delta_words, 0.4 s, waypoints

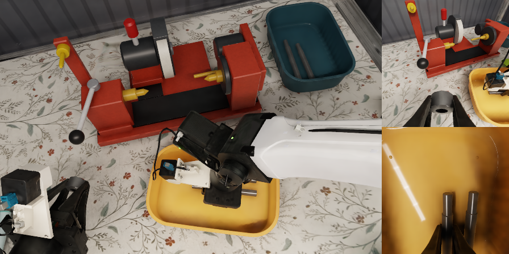R 3 605 183, -19 98 7, 14 -4 99, 16. L -215 439 135, 15 37 92, 99 0 -16, 28. Camera 625, -7 88 47, 100 8 0

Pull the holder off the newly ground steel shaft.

R up 22 away 1 tipaway 0 open 11 L right 1 down 1 tipnear 1 close 13
